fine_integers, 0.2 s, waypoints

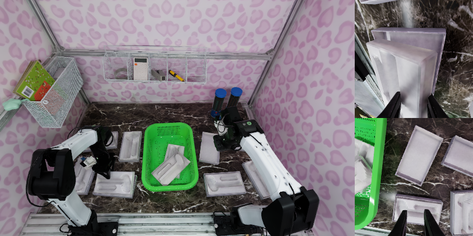R 281 -252 208, 32 5 -95, 17 -98 1, 21. L 229 267 73, -34 -10 -94, 93 -17 -32, 34. Camera -109 -32 876, 64 -4 -77, -5 -100 1
28100,-25239,20759,-30663,-2715,-5074,2149,22860,26717,7300,-22395,-19271,4904,3413

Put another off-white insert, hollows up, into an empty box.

28110,-25237,20777,-30661,-2741,-5083,2264,23002,27375,6634,-22111,-19364,4329,0
